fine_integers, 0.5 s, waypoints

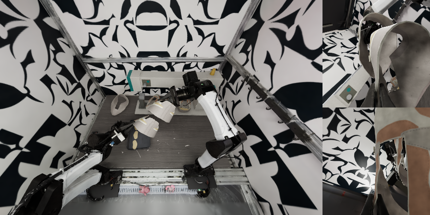R 279 -65 419, -7 96 -25, -79 -21 -58, 5. L 215 91 312, 30 -90 31, -49 -43 -76, 5. Camera -71 -41 802, 62 -5 -78, -7 -100 1
27925,-6484,41864,-17125,7879,7015,470,21475,9079,31224,7929,-15049,23242,541

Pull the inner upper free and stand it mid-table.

28409,-6467,41036,-17135,7995,7348,0,20833,9097,30739,7658,-15318,22951,0
